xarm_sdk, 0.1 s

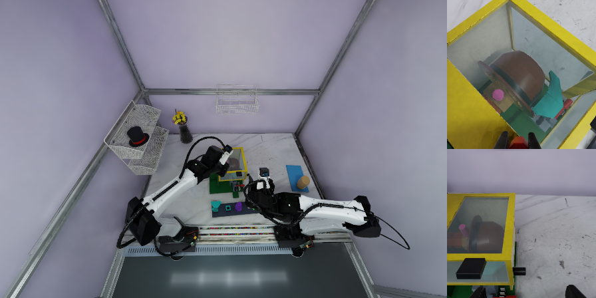R 197 -89 267, 94 7 -34, 7 -100 0, 55. L 296 58 227, 53 -47 -71, -66 -75 0, 14. Camera -126 80 892, 62 -2 -78, -2 -100 1
right.set_servo_cartesian([196.8, -88.6, 266.8, -179.7, -70.3, 3.9])
right.set_gripper_position(498)
left.set_servo_cartesian([295.7, 58.2, 227.3, -180.0, -45.0, -41.3])
left.set_gripper_position(125)

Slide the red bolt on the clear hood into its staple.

right.set_servo_cartesian([196.5, -88.9, 265.3, -179.7, -70.0, 4.2])
right.set_gripper_position(501)
left.set_servo_cartesian([296.5, 60.5, 227.3, -180.0, -45.0, -41.3])
left.set_gripper_position(56)
